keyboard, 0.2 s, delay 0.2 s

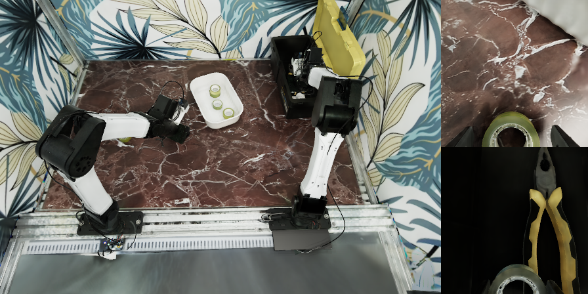R 313 800 727, -6 83 55, 99 0 12, 45. L -148 817 512, 26 85 46, 87 0 -49, 67. Camera 842, 1 88 47, 100 -1 0

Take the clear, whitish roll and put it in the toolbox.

R> x12 L> f1 s1
